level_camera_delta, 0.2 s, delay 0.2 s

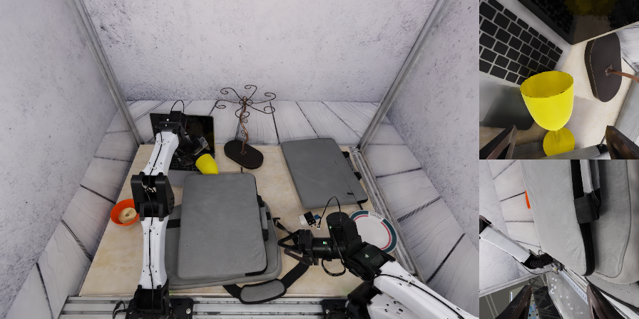R 148 723 279, -87 45 18, 44 89 -11, 53. L -168 739 685, 36 86 36, 77 -49 41, 86. Camera 876, 1 75 66, 100 -1 0

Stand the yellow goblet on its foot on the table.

R500500500 L495511486486496493501
